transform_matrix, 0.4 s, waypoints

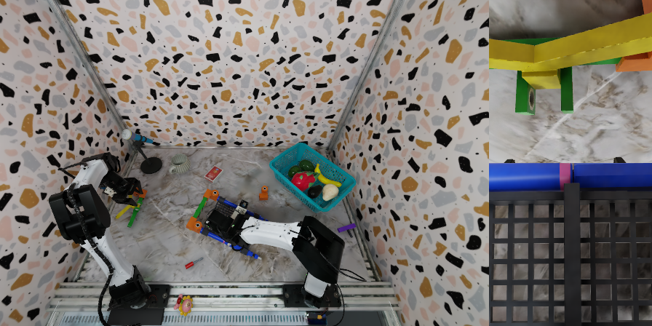R 235 -12 71, 51 8 -86, -33 -90 -29, 8. L 352 402 95, 2 -27 -96, 99 -12 5, 57. Camera -114 -55 889, 64 -1 -76, 0 -100 1
right matrix: 0.794 -0.330 0.511 0.235 -0.428 -0.900 0.084 -0.012 0.432 -0.286 -0.856 0.071; gripper: 0.008
left matrix: 0.127 0.992 0.018 0.352 0.955 -0.118 -0.271 0.402 -0.267 0.052 -0.962 0.095; gripper: 0.057

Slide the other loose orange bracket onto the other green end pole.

right matrix: 0.790 -0.322 0.521 0.237 -0.420 -0.904 0.078 -0.014 0.446 -0.281 -0.850 0.071; gripper: 0.000
left matrix: 0.121 0.993 0.004 0.348 0.956 -0.115 -0.271 0.403 -0.268 0.037 -0.963 0.093; gripper: 0.058
